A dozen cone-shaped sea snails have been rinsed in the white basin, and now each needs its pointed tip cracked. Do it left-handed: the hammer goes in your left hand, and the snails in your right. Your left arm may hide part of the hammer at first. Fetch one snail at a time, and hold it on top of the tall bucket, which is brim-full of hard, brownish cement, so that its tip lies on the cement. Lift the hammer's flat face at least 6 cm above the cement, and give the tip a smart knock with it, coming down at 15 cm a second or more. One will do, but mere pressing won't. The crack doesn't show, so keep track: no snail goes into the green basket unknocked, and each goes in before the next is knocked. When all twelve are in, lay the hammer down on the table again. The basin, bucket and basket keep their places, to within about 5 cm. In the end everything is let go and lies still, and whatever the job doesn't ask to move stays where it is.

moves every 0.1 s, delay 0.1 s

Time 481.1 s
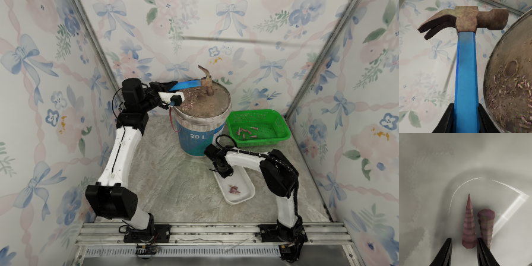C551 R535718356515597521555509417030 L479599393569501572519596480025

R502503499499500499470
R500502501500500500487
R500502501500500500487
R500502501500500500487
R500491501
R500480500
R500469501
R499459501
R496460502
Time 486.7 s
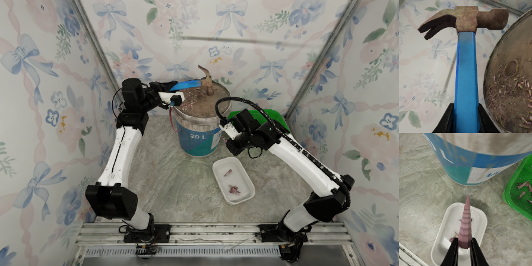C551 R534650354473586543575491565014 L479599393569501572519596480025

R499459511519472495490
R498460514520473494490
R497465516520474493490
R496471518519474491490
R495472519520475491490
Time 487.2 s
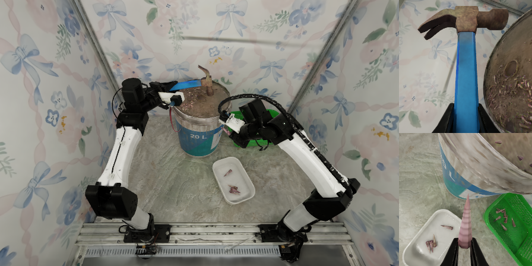C551 R534636359465579551552470580014 L479599393569501572519596480025

R495471521521475491490
R495470521521475491490
R494469524523476491490
R494470525523477490490
R493473526523477490490
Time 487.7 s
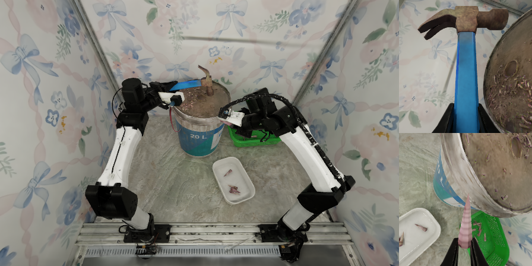C551 R535628367461572557522447582014 L479599393569501572519596480025

R492472528524477490490
R492473530525478490490
R491473530526478490490
R490474531527479489490
R490475533527479489490
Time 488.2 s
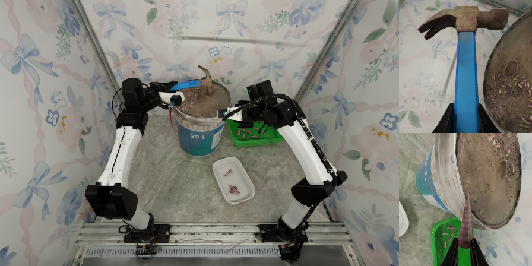C551 R534624376458567562496431572014 L479599393569501572519596480025

R490477534528480489490
R490478535528481489490
R490481534528481488490
R489485534528481488490
R489495533524484490490
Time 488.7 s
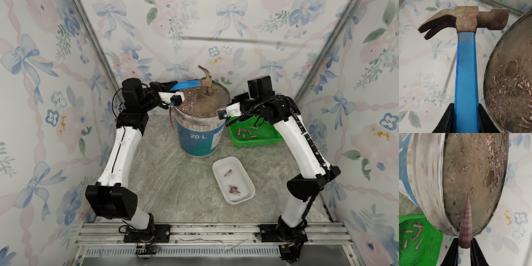C551 R533621387454558568470418549014 L479599393569501572519596480025

R490502530520488492490
R490504527517491495490
R491500524516492497490
R492496521514493499490
R494497517512495499490
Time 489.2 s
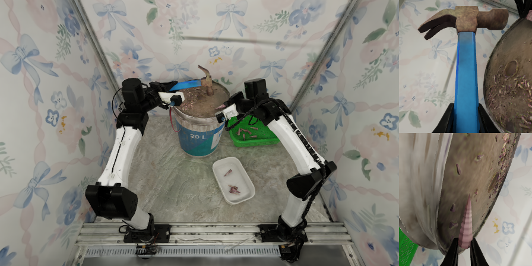C551 R530626396451551571457415531014 L479599393569501572519596480025

R495500515509496498490
R496502513508496498490
R497506511506497499490
R498509510505498499490
R499511508503498499490
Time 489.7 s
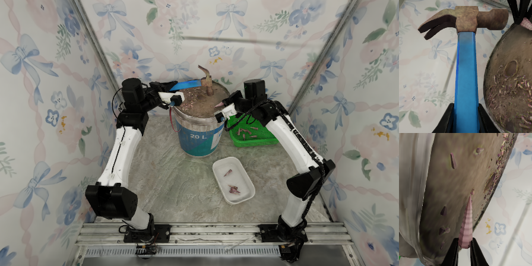C551 R529625399450546573455414524013 L479599393569501572519596480025

R501511504
R501510502
R502510501
R502510501
R502510501
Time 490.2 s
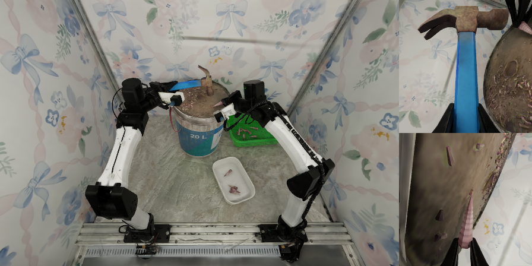C551 R528626400449544574456413522013 L479599393569501572519596480025

R502510501
R502510501
R502510500
R501510500498500498490
R501510500498500498490
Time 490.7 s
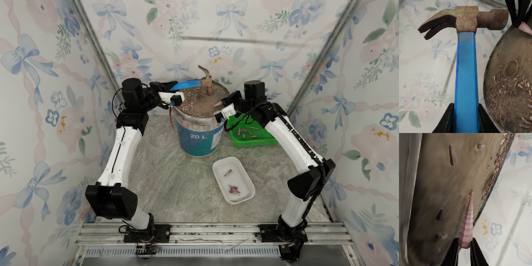C551 R528626400448543574456412519013 L479599393569501572519596480025

R502509500497501498490
R502509499497501498490
R502509500497501498490
R501509500497501498490
R501508500497501498490
R501507500
R501507500
R501507500
R502507500
R502507500
R502507500
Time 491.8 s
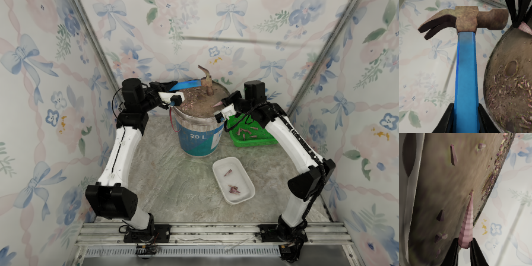C551 R528626400448542574456412519013 L479599393569501572519596480025

R501507500
R502507500
R501506500
R501506500
R501506500
R501506500 L503500501
R501506500 L506500503
R501506500 L507501504
R501506500 L508501505
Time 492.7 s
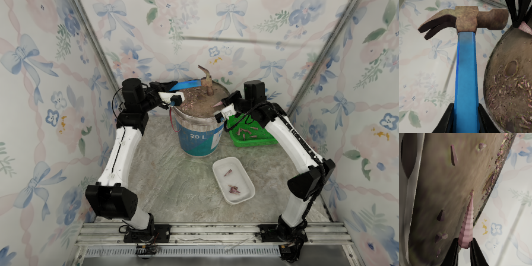C551 R528626400448543574455413519013 L479599393569501573519596480025

R501506500 L509501507
R501506500 L509501508
R501506500 L506500508
R501506500 L502497506
R501506500 L500495504
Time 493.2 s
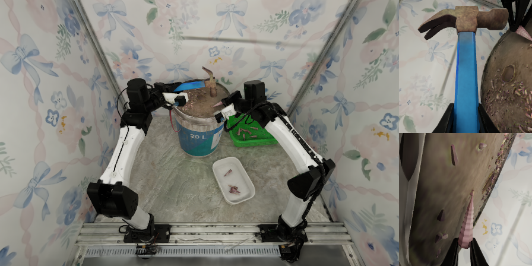C551 R528626400448543574455413519013 L482601394569503572519596478025

R501506500 L499494503
R501506500 L500494503
R501506500 L500494503
R501506500 L500494502
R501506500 L500496502
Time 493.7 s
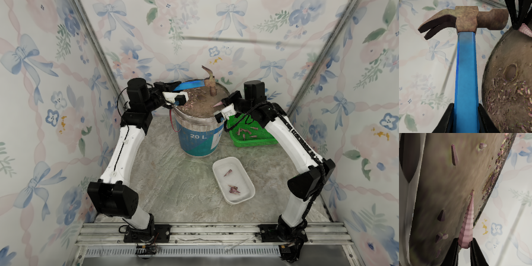C551 R528626400448543574455413520013 L482600394569502573519596479025

R501506500
R501506500
R501506500
R500506500
R501506500
R501506500
R501505500 L502499499
R501506500 L503499498
R501506500 L502514498506500507490
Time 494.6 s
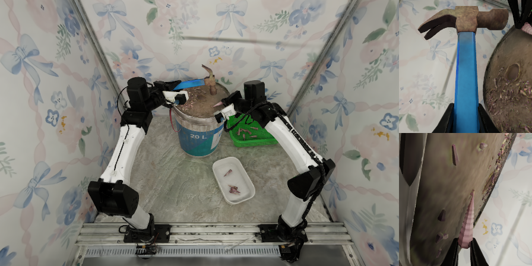C551 R528626400448543574455413520013 L482600395568502573519596480025

R500506500 L501529498512500513490
R500506500 L500544498516500518490
R501505500 L499550497518500521490
R500505500 L499542494522500522490
R500505500 L499532491526500522490
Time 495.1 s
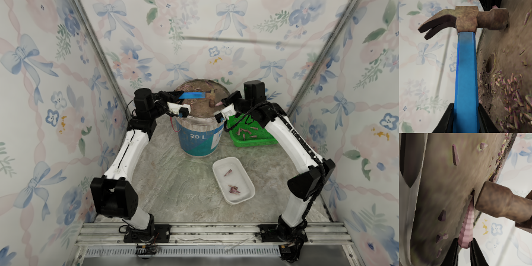C551 R528626400448543574455413520013 L483614396569503573504600491025

R500505500 L499518493513500514490
R500505500 L499508499498500506490
R500505500 L499498503486500499490
R500505500 L500500503485500498490
R500505500 L496493499484500493490
